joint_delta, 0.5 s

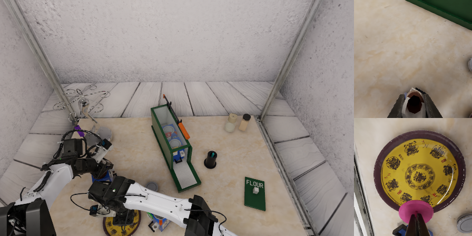R joints 71 148 148 -86 0 -20, 166 174 77, 3 7 -100, 100 2 3, 3. L joints 9 89 58 -29 30 40, 370 278 113, 50 -44 -75, -64 -77 2, 23. Camera -75 5 863, 69 -4 -72, -4 -100 2

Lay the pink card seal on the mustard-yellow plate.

R500538545485502501497 L502500503501501502477
